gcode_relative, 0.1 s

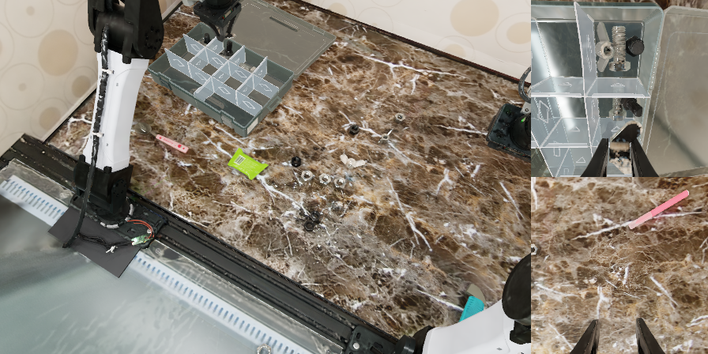R 416 -303 147, 41 0 -91, 1 -100 0, 31. L 462 321 97, 3 1 -100, 99 -12 3, 18. Camera -93 -93 696, 40 22 -89, 48 -88 0

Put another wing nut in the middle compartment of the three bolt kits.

T1 G91 G1 X0.0 Y0.0 Z0.0 A0.0 B0.0 C0.0 S30.7
T2 G91 G1 X-0.4 Y0.6 Z-9.0 A0.0 B0.0 C0.0 S5.6
